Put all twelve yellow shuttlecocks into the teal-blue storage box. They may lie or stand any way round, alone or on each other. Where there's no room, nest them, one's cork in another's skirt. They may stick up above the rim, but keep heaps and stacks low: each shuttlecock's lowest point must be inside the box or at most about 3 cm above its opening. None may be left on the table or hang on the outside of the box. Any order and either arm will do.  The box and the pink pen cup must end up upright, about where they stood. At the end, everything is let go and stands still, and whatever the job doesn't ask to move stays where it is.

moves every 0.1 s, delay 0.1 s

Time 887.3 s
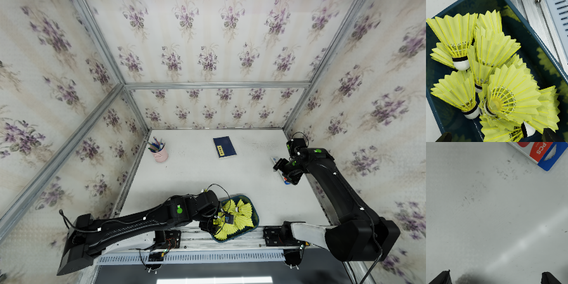C550 R587660327500598519572513431067 L507669283559580503480519404067

L477510523501526518500
L479506522501528516500
L480504522500530514490
L479504522499530513490
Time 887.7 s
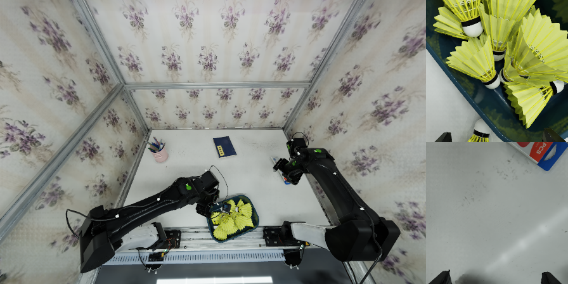C550 R587660327500598519572513431067 L502671295543590497461516409066

L479504521497529513494
L480504518496527511500
L483503510496523509500
L484505506495520508500
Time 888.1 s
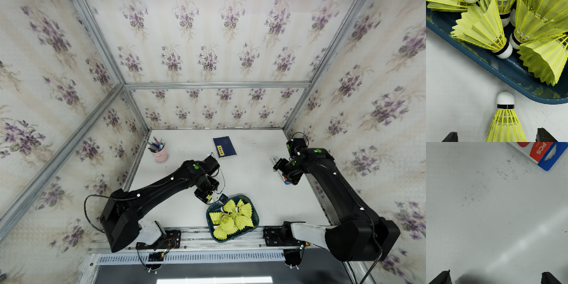C550 R587660327500598519572513431067 L498671306531595490440512421058

L485506503495517507500
L486506505495514507500
L487506504496512507500
L488505503496510506500
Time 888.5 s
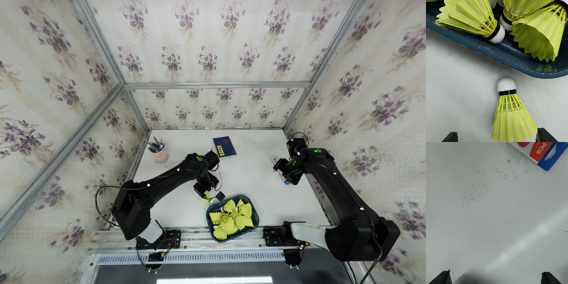C550 R587660327500598519572513431067 L496673310524596485429507430058

L489505501496508505500
L490507499495507505500
L492509496495507505500
L493509495495507505500
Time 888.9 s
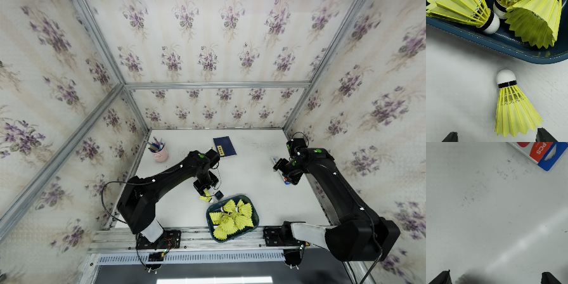C550 R587660327500598519572513431067 L495674312520597483424505435058

L493507495496505504500
L494504495496503503500
L494502495496502503500
L494501494496502503500
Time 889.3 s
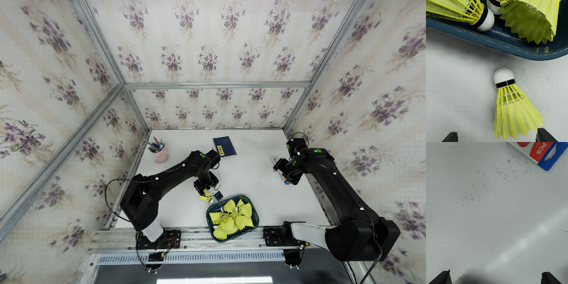C550 R587660327500598519572513431067 L494676312517597482422503438058

L494501494496502502500
L494502494495501502500
L495502494496501502500
L497501496497500501500
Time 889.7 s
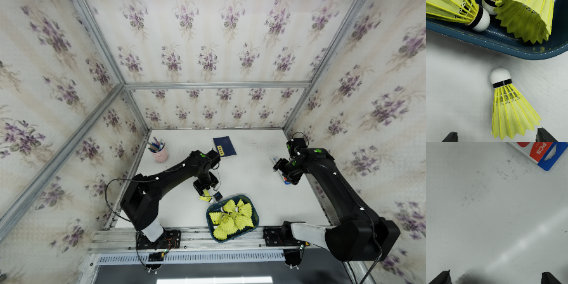C550 R587660327500598519572513431067 L494676312516597481421501439058

L499499498
hold
hold
hold
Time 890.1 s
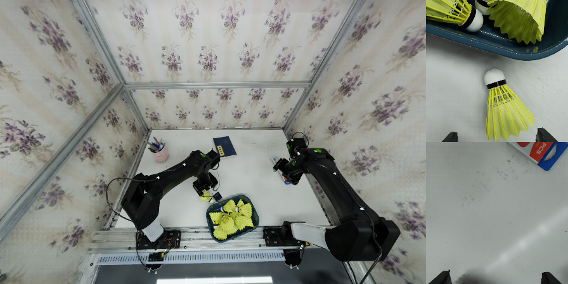C550 R587660327500598519572513431067 L493676311514597479420499439058

hold
L504511497
L506523495500498500500
L508534493
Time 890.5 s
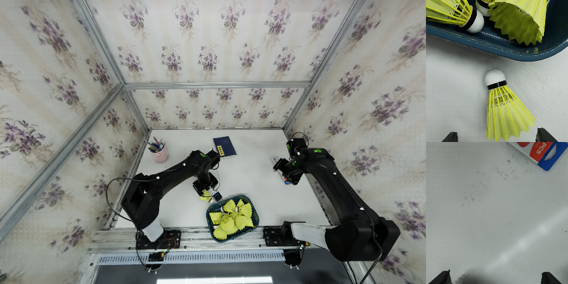C550 R587660327500598519572513431067 L493677311515597479421499439058

L509538493500497500500
L510530496501497499500
L510524499502497498500
L509520499502498498500
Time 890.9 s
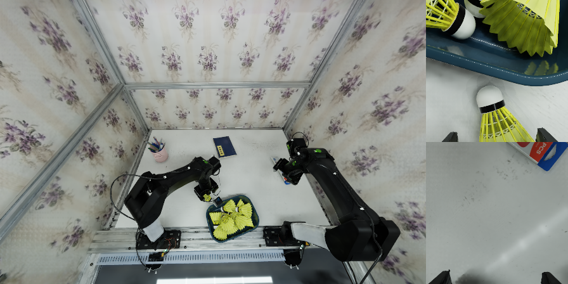C550 R587660327500598519572513431067 L494686308514596478422497438058

L508520498
L506519496
L505517497
L504514497
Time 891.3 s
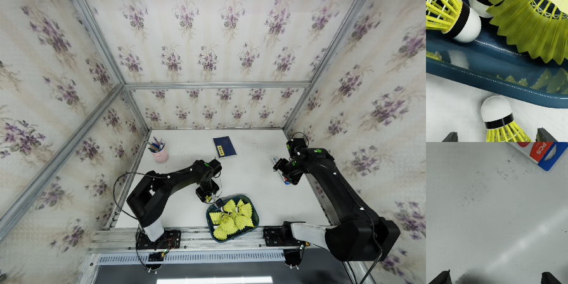C550 R587660327500598519572513431067 L495691308515597479422498438058

L504514497
L504514496
L503515495
L503512495
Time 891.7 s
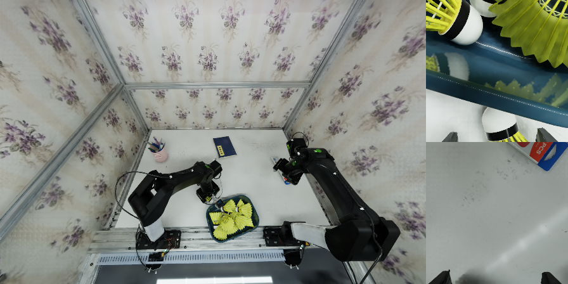C550 R587660327500598519572513431067 L496693308515597479422499437058

L502509496
L502507497
L501506497
L501506496
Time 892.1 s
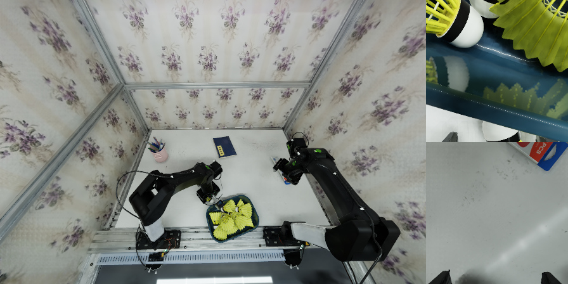C550 R587660327500598519572513431067 L496694308516597479422499437058

L500506496
L500505497
L501503498
L501502499
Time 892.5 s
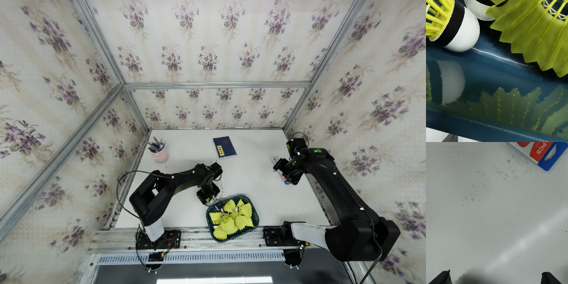C550 R587660327500598519572513431067 L496696307515597479422499437058

hold
hold
hold
hold
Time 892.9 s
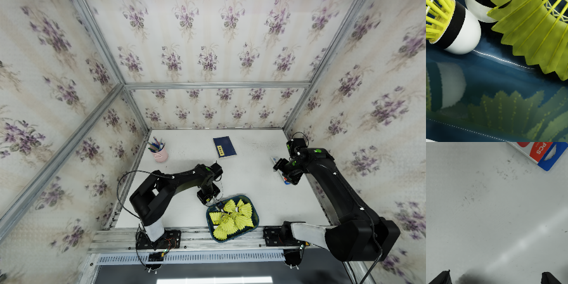C550 R587660327500598519572513431067 L497696307516597479422499437058

L500499500500500500460
L500499500500500500460
L500499500500500500477
L499500500500500500491
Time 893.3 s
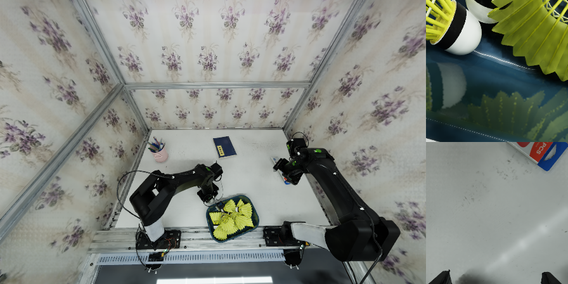C550 R587660327500598519572513431067 L497696307516597479423499437026

L499500501500500500491
L499500501500500500491
L498484502
L497468503
L496448504502498502490
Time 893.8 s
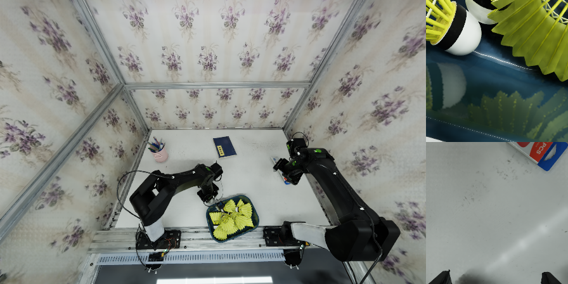C550 R587660327500598519572513431067 L497695307515596478423498437025

L497432504504495503490
L498428496506490507490
L495433487507485511490
L497449475506483514490
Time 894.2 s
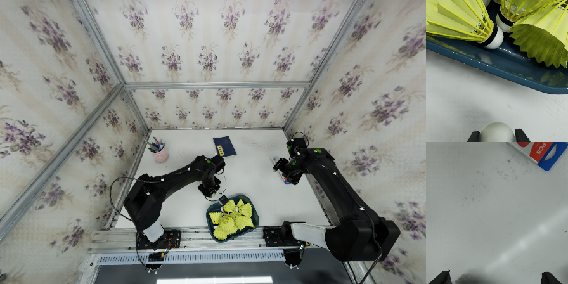C550 R587660327500598519572513431067 L500678308517597483426501433025

L497461471506482514490
L500473471508481513490
L503479472509481512490
L507483473511481510490
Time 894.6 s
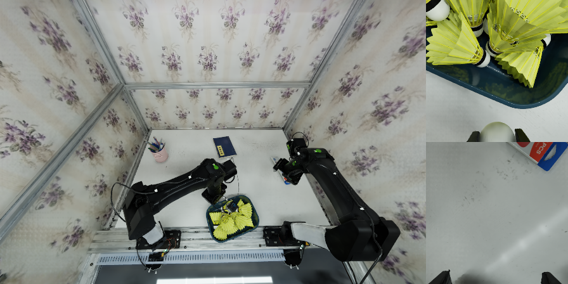C550 R587660327500598519572513431067 L503668297506599488434495425025

L510484474512480508490
L511488475513480507490
L512491476513480507490
L514496477513480507490
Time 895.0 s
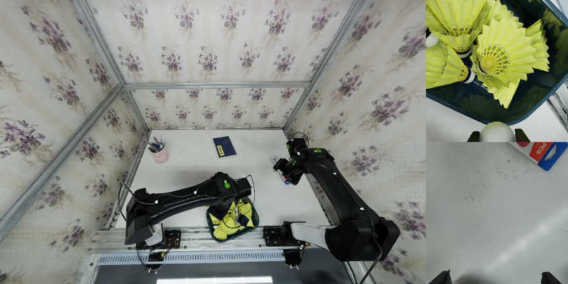C550 R587660327500598519572513431067 L508665285499600497445497417025

L515499478513479506490
L512507483513480505490
L509512490512482504490
L505511498511486502490
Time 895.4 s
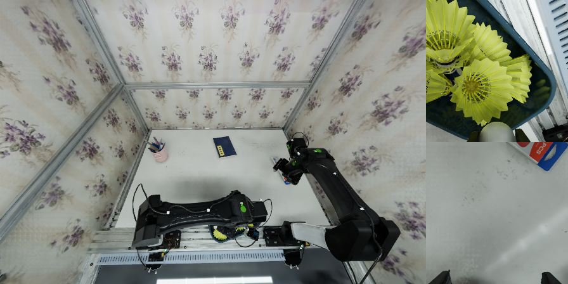C550 R587660327500598519572513431067 L513668274492600504458500409025

L504512505509490501490
L503513508507494499490
L502514509506496499490
L502513509505498499490
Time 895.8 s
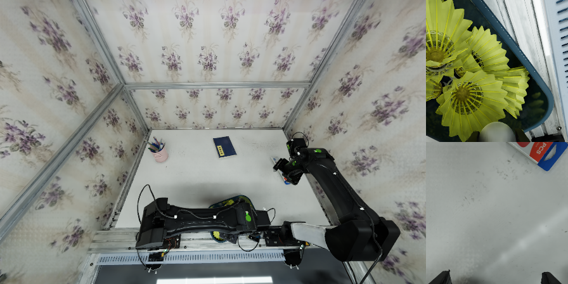C550 R587660327500598519572513431067 L513672272488599507466502406025

L504510509505499498490
L505509508505500498490
L504508508505500498490
L504508508505500499490
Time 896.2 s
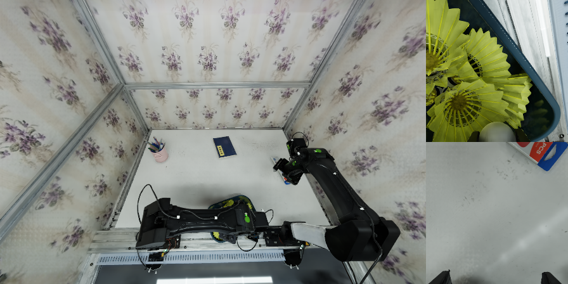C550 R587660327500598519572513431067 L513676272488599507467503406025

L503509508505500499490
L503506508505500499490
L503503508505500499490
L504501508505500498490
